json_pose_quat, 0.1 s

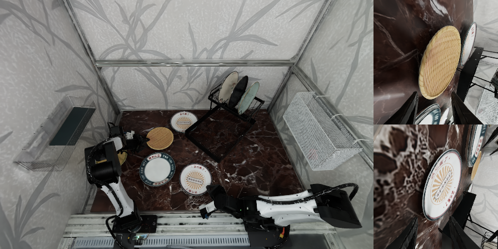R 132 -55 53, 61 47 -63, 48 41 77, 46. L 417 309 59, 49 -62 -61, 39 -47 79, 48. Camera -120 65 883, 64 0 -77, -1 -100 0
{"right": {"position": [0.132, -0.055, 0.053], "rotation": [0.194, 0.387, 0.817, 0.381], "gripper": 0.046}, "left": {"position": [0.417, 0.309, 0.059], "rotation": [0.418, 0.846, 0.302, 0.139], "gripper": 0.048}}

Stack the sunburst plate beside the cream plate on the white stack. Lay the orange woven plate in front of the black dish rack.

{"right": {"position": [0.142, -0.039, 0.033], "rotation": [0.185, 0.374, 0.819, 0.393], "gripper": 0.047}, "left": {"position": [0.428, 0.302, 0.036], "rotation": [0.415, 0.844, 0.306, 0.149], "gripper": 0.047}}
